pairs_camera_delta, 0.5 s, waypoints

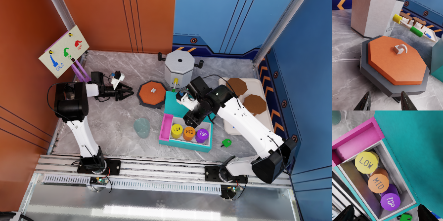R 120 27 796, -18 28 94, 64 -70 33, 77. L -197 -109 996, 93 -7 36, 32 62 -72, 39. Camera 913, 2 -46 -89

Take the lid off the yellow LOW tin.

R: position x=-59 y=+44 z=+65 rotation rx=-8.8 ry=+4.4 rz=-10.7 grip=+1 | L: position x=+0 y=+0 z=+0 grip=+1
